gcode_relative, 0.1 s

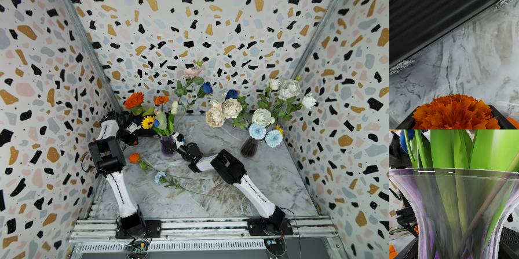R 431 202 149, 53 78 33, 82 -57 1, 75. L 467 427 67, 25 -20 -95, -58 -81 1, 64. Camera -130 61 881, 64 -2 -76, -2 -100 1

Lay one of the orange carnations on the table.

T1 G91 G1 X0.0 Y0.0 Z0.0 A0.0 B0.0 C0.0 S69.1
T2 G91 G1 X-0.5 Y-0.1 Z-3.3 A0.0 B-0.2 C0.0 S58.3
